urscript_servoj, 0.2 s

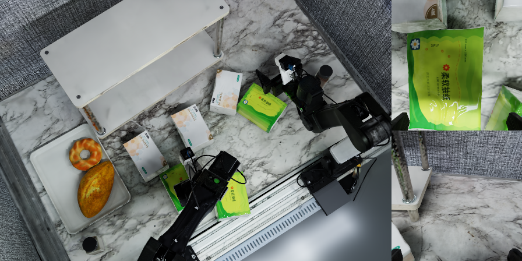R joints -1 88 13 63 -5 -3, 368 -302 127, 98 5 -20, 6 -100 4, 90. L joints -63 84 59 -62 -20 -58, 169 107 115, 34 12 -93, -5 -99 -15, 90. Camera -46 227 1465, 25 -15 -96, -52 -85 0
servoj([-0.0256, 1.5273, 0.2322, 1.0991, -0.0874, -0.0470]) # right
rq_move(0) # right
servoj([-1.0920, 1.4686, 1.0368, -1.0861, -0.3537, -1.0076]) # left
rq_move(0) # left

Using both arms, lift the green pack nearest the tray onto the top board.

servoj([-0.0261, 1.4257, 0.2731, 0.8950, -0.1112, -0.0302]) # right
servoj([-1.1064, 1.4997, 1.0124, -1.0776, -0.3869, -1.0158]) # left
